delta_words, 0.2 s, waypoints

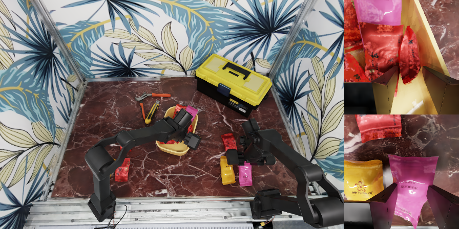R 303 826 290, 0 100 0, 100 0 -1, 33. L 48 823 425, 36 86 36, 81 -10 -57, 36. Camera 869, -2 83 55, 100 2 0

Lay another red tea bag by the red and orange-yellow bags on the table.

R right 0 close 33 L down 3 tipaway 0 open 3
